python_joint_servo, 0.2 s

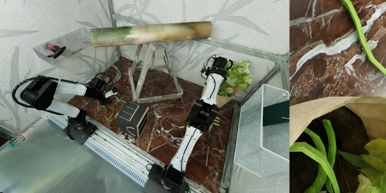R joints 1 142 147 -57 20 -62, 608 -351 188, 58 -33 -75, 60 -45 66, 3. L joints 3 70 20 -13 10 34, 242 276 15, 45 -19 -87, -55 -83 -10, 6. Camera -117 -236 782, 54 32 -78, 51 -86 0
right.servo_j([0.018, 2.478, 2.568, -0.994, 0.351, -1.077])
right.gripper.move(0.003)
left.servo_j([0.046, 1.219, 0.354, -0.225, 0.177, 0.595])
left.gripper.move(0.006)

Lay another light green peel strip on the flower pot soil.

right.servo_j([0.009, 2.515, 2.600, -0.969, 0.355, -1.076])
right.gripper.move(0.000)
left.servo_j([0.046, 1.207, 0.343, -0.196, 0.182, 0.601])
left.gripper.move(0.000)
